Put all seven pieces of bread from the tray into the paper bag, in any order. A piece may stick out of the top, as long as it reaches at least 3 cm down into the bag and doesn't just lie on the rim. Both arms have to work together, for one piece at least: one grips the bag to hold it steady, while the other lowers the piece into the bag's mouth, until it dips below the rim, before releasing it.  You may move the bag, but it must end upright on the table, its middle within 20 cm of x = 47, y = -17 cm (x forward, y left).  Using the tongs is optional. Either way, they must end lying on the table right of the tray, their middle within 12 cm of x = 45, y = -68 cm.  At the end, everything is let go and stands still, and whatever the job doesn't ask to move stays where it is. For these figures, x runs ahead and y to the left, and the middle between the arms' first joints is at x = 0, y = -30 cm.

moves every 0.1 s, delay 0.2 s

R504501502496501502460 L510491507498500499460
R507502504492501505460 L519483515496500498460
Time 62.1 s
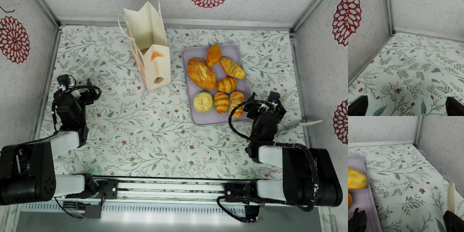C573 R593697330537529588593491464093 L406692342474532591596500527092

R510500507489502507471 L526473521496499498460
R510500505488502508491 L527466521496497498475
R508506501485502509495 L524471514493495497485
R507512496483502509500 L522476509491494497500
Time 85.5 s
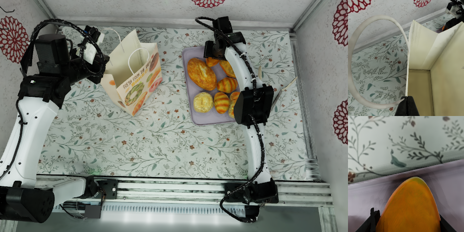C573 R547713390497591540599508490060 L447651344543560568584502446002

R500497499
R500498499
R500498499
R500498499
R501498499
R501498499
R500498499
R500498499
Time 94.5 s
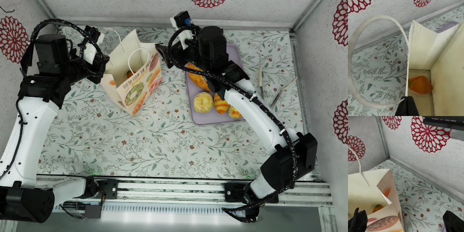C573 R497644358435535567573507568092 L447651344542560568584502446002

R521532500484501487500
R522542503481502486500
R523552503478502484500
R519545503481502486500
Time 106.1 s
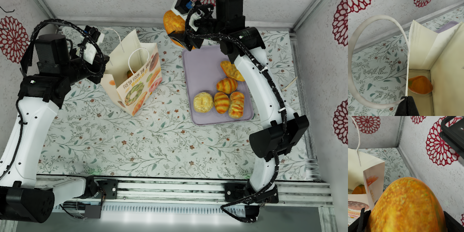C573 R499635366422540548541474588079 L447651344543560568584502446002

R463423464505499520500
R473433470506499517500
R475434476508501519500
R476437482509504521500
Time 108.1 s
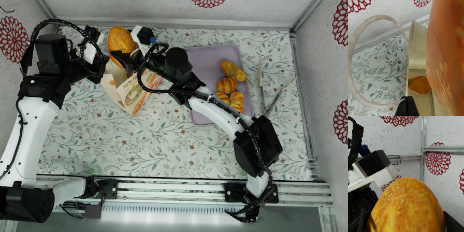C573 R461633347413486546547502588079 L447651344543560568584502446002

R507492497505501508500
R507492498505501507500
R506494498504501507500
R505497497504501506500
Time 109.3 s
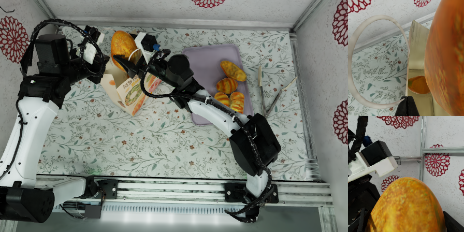C573 R462637346413482546547501588079 L447651344543560568584502446002

R503490499503501504500
R502492500502501503500
R502495500
R501498500
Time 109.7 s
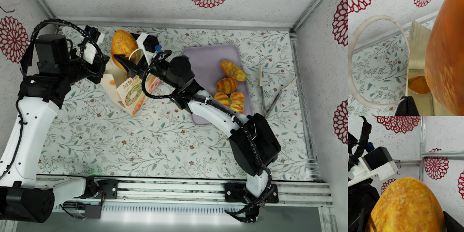C573 R463635345414477546547501588079 L447651344543560568584502446002

hold
hold
hold
R500501500500500500514
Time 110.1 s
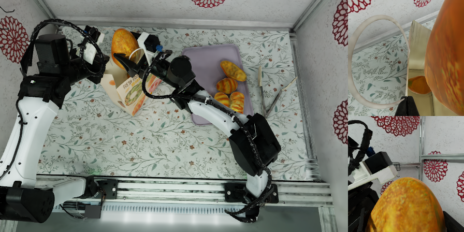C573 R463634345415476546548501588079 L447651344543560568584502446002

R500501500500500500514
R500501500500500500509
hold
R499502500
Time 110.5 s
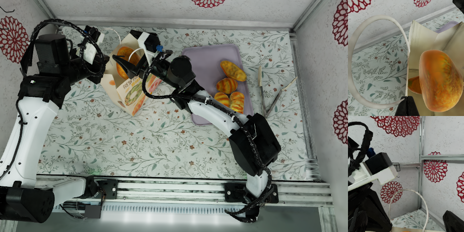C573 R463634345415476546548500588092 L447651344543560568584502446002

R499502500
R499502500
R500502501
R515501498499500498500
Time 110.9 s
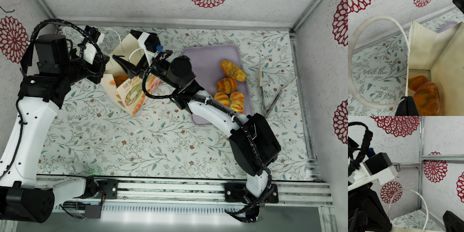C573 R463634345415476546548501588092 L447651344543560568584502446002

R529501496499501496500
R537496492499501496500
R542485500501501494500
R539486506501500492500
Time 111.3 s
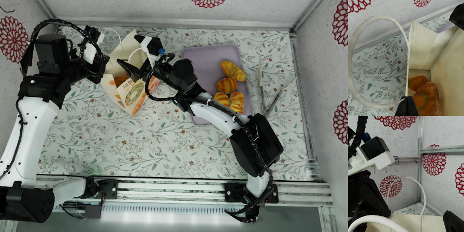C573 R469640346415482549550503587092 L447651344543560568584502446002

R537496512499500488500
R524504507498499489500
R522511507496499487500
R525512508495499486500
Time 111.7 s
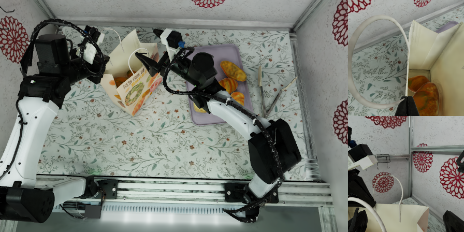C573 R481637350416486553553501585092 L447651344543560568584502446002

R530511510495499484500
R537507513494502483500
R537504514493503482500
R525496506495501486500
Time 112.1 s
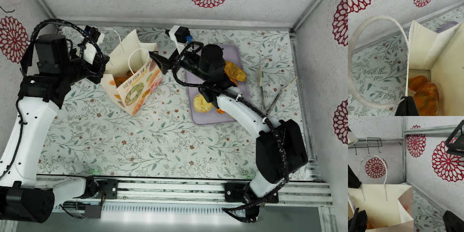C573 R492646357418505557557501582092 L447651344543560568584502446002

R522498505494501485500
R523504506491502483500
R526513508489503480500
R529522511488504478500
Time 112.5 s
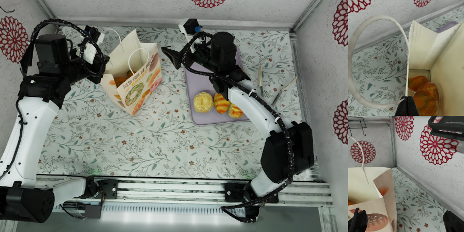C573 R500648361422520560561500579092 L447651344543560568584502446002

R529536510486503477500
R528549509484502477500
R523547505486501481500
R525544503486501482500
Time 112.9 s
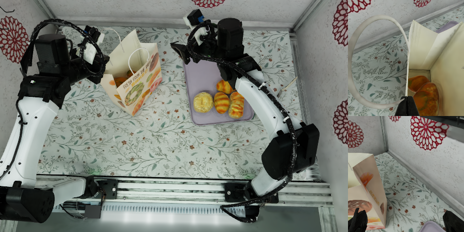C573 R509653366432541561565496576092 L447651344543560568584502446002

R527538502488500482500
R525528503490499484500
R530527501489499484500
R534529499488499483500
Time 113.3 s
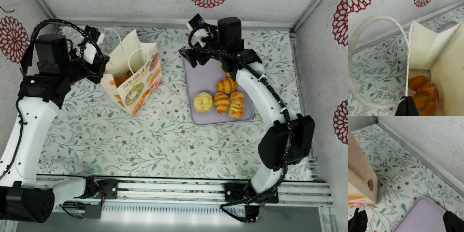C573 R517665369443559557567494574092 L447651344543560568584502446002

R531527498488499485500
R535527496487499484500
R537527493486499484500
R536524492487498485500
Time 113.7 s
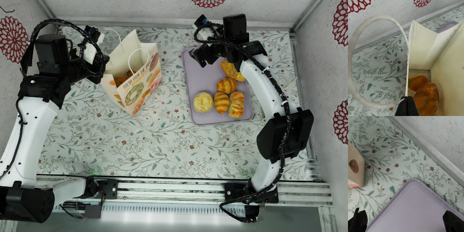C573 R526672371452570553568492573092 L447651344543560568584502446002

R539524490486498485500
R540525489485498485500
R537525488485498486500
R539526486484498486500
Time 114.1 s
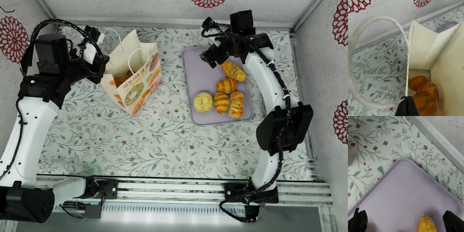C573 R539678371465582545569489572092 L447651344543560568584502446002

R539527484484497486500
R537525485484497486500
R526519485487497490500
R522516484487497492500
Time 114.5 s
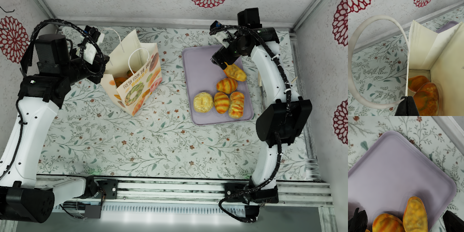C573 R550684371476590537568488572092 L447651344543560568584502446002

R519513483488496493500
R518511485489496494500
R518512485489497494500
R515511485490498495500
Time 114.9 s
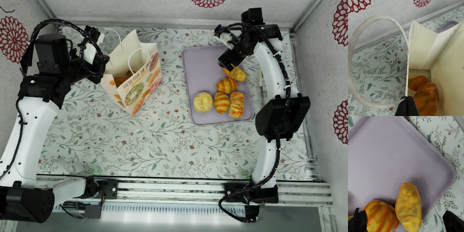C573 R558688370485594530567488573092 L447651344543560568584502446002

R511510486491497496500
R509509486491497497500
R509508487491497498500
R510508488491498498500
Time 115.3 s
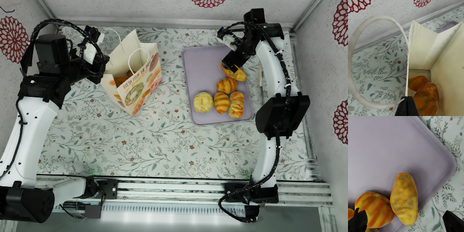C573 R561690369489596526566487574092 L447651344543560568584502446002

R509508487491498498500
R506507487492498499500
R503506486493498500500
R501504487494497500500
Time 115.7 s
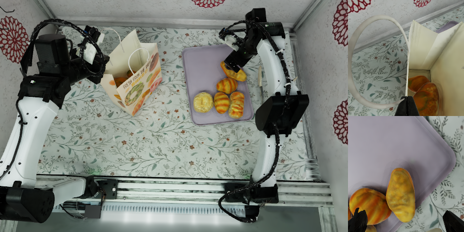C573 R564691369491597524566488574092 L447651344543560568584502446002

R501504487494498500500
R501505487494498500500
R500504487494498501500
R500504488494498501500
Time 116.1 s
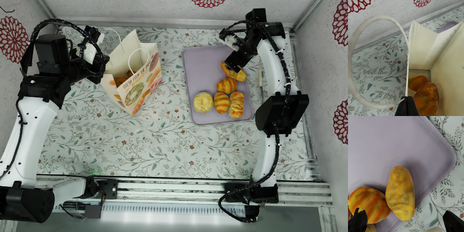C573 R564692369492597524566487574092 L447651344543560568584502446002

R500502491495498501500
R499501494497499501500
R498500498
R498500501
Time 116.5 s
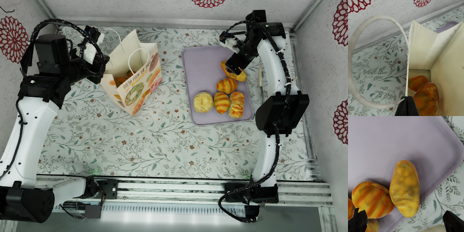C573 R565693366492598519565491576092 L447651344543560568584502446002

R498500502
R499500502
R499500502
R499500502
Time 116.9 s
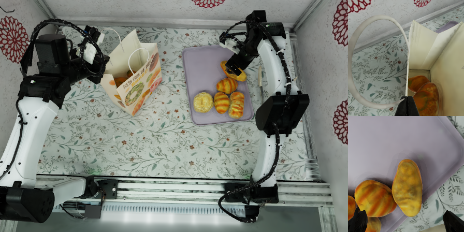C573 R565693365491598518565492576092 L447651344543560568584502446002

hold
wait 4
R498514504500501500495
R497529508500501500495
R496540509500502500490
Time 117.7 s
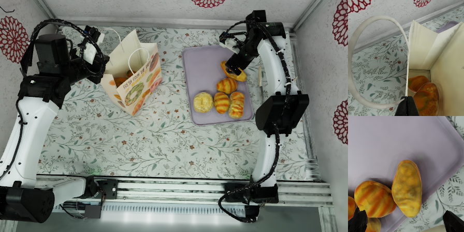C573 R565693366491598518565492576090 L447651344543560568584502446002

R498537507499502500490
R497531507500502500490
R496522509502501500493
R496520507
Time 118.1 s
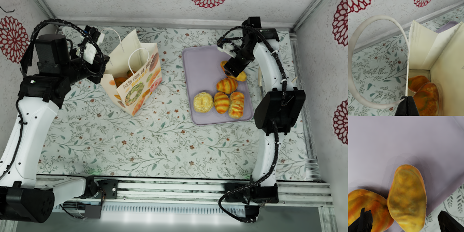C573 R565704368491598517565493575076 L447651344543560568584502446002

R496520505
R496520502
R496518501
R496515500
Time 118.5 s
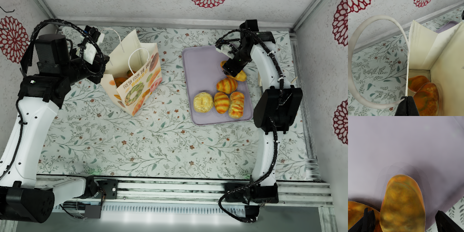C573 R564709370491598519565492575073 L447651344543560568584502446002

R497514501
R497514500
R497515499
R498513498
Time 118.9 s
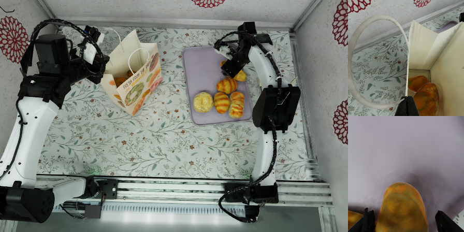C573 R564711371491598519565491575073 L447651344543560568584502446002

R498510498
R498507498
R498505497
R498505497
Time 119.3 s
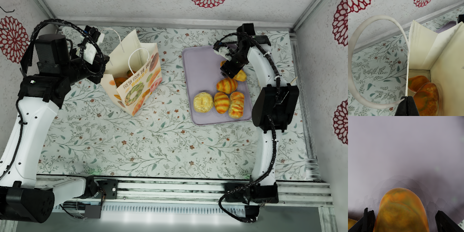C573 R563713371491598519565492575073 L447651344543560568584502446002

R498505497
R499504497
R500502498
hold
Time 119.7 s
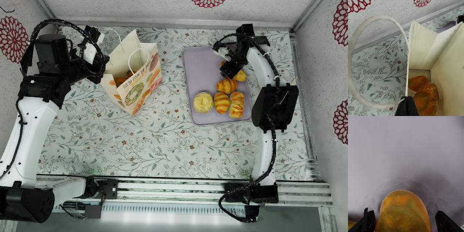C573 R563714371491598518566492575073 L447651344543560568584502446002

hold
hold
R501500500500500500495
R500499500500500500495
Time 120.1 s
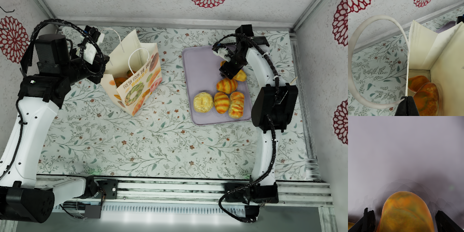C573 R563715371491598518566492575073 L447651344543560568584502446002

R500499500500500500490
R500499500500500500490
R500499500500500500490
R500499500500500500490
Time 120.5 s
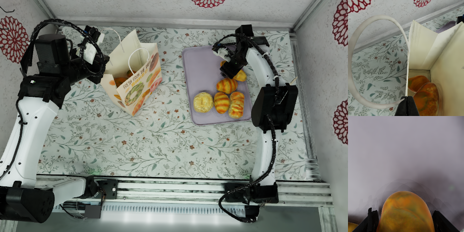C573 R563715370491598518566492575060 L447651344543560568584502446002

R500499500500500500490
R500499500500500500490
R500499500500500500490
R500499500500500500490
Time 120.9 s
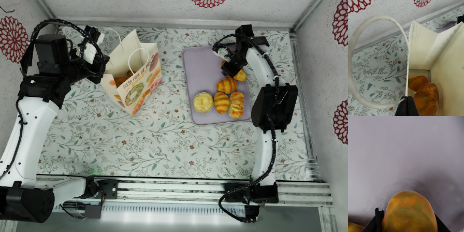C573 R563715370491598518566492575049 L447651344543560568584502446002

R500499500500500500495
R500499500500500500495
R500499500500500500495
R500499500500500500505
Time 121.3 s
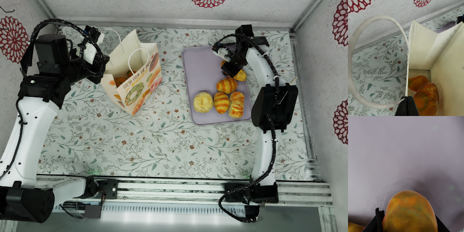C573 R563715370491598518566492575049 L447651344543560568584502446002

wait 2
R500477498
R499455496501500501500
R485440496504500504500
R470435494507500507500
R456433489509499511500
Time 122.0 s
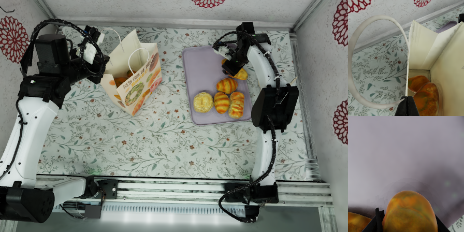C573 R563708371491598519566492575049 L447651344543560568584502446002

R446429489512498514500
R444429490513499516500
R447433491513499517500
R448437492514500517500
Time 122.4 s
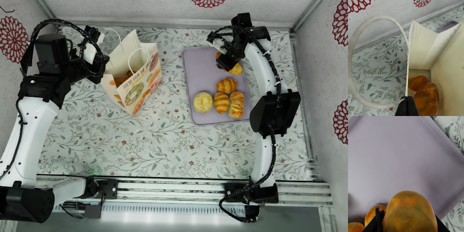C573 R548691368483595526565492575049 L447651344543560568584502446002

R449438492514500517500
R448435492515499518500
R447431493516499519500
R448430492516499520500
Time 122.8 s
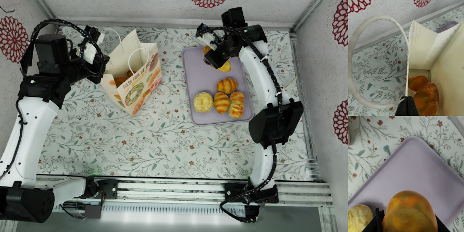C573 R532677364471589534565492575049 L447651344543560568584502446002

R448430491517499520500
R449430489517499521500
R449428488517498521500
R450425486517498522500
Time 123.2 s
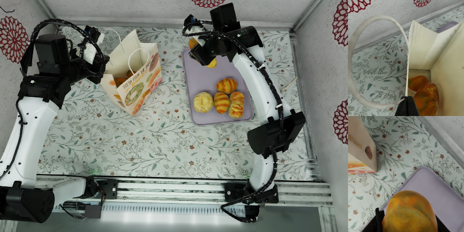C573 R519664361460581542565493575049 L447651344543560568584502446002

R451422485518498523500
R466436491515498519500
R468434489516498519500
R465433486516498520500
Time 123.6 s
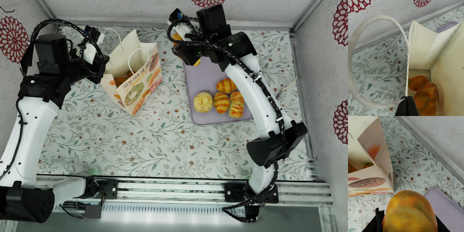C573 R502648355446568550564495577049 L447651344543560568584502446002

R456429484517497523500
R465437488516498520500
R463435489517498521500
R464443495516499521500
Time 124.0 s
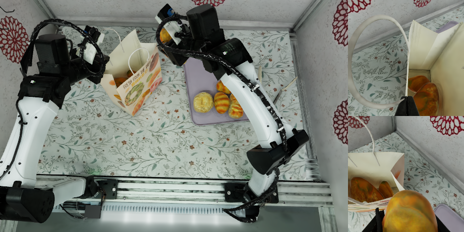C573 R492639351438558552563497578049 L447651344543560568584502446002

R460446498517499522500
R465452500515499520500
R464460503514499519500
R462468507513500519500
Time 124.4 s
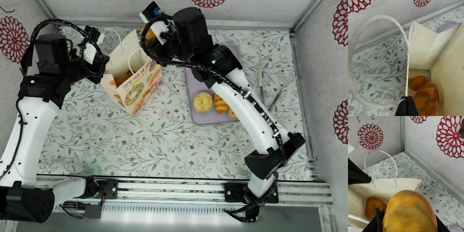C573 R478630347428543554560499580049 L447651344543560568584502446002

R462482509512501518500
R463493508511500517500
R477502508509501514500
R489501509509502512500
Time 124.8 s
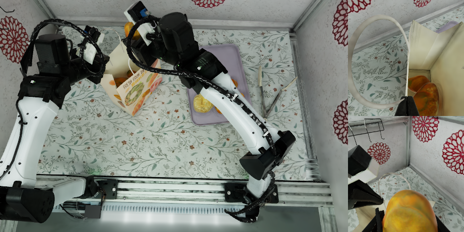C573 R467630347423533555559501581049 L447651344543560568584502446002

R496500508510502511500
R498495506510502510500
R499488505511501511500
R500475505511501511500
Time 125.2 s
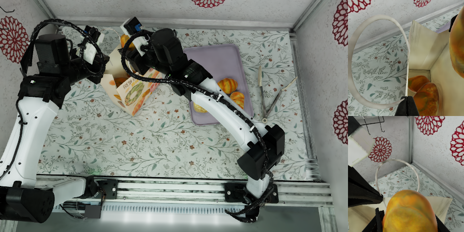C573 R464642348423533555559503581049 L447651344543560568584502446002

R500472504512501511500
R500471503511501511500
R501476502510501510500
R502477502509501509500
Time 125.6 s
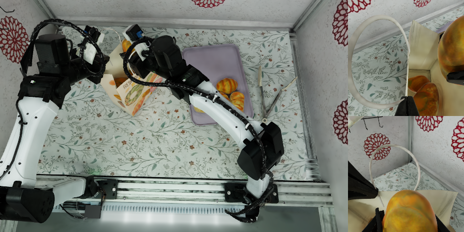C573 R464647349423531556559503581049 L447651344543560568584502446002

R503481501508501507500
R503485500506501506500
R503489500505501505500
R503491500505501505500
